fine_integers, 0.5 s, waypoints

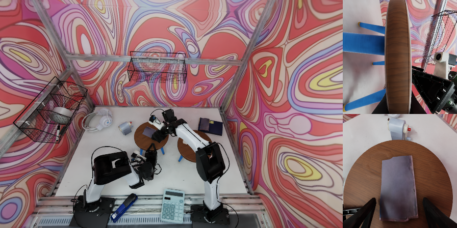R 388 24 153, 22 60 -77, 90 -42 -8, 82. L 313 38 125, 100 3 0, 0 0 100, 20. Camera -117 -80 915, 67 2 -74, 7 -100 4
38778,2389,15338,-22201,-13730,-7394,8215,31284,3758,12497,11962,12274,12313,1997

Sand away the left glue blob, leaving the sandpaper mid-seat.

38451,1838,19868,-21614,-13839,-8405,8250,31288,3760,12497,11962,12274,12313,0
